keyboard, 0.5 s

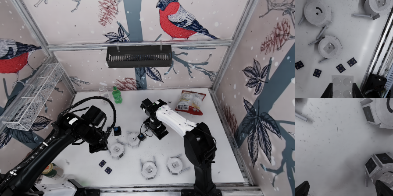R 24 781 404, -1 100 2, -64 -2 77, 94. L -221 677 283, 25 97 5, 30 -3 -95, 27. Camera 895, -2 76 65, 100 3 0

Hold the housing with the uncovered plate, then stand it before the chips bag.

R> a64 f3 s2 q13 L> w1 x5
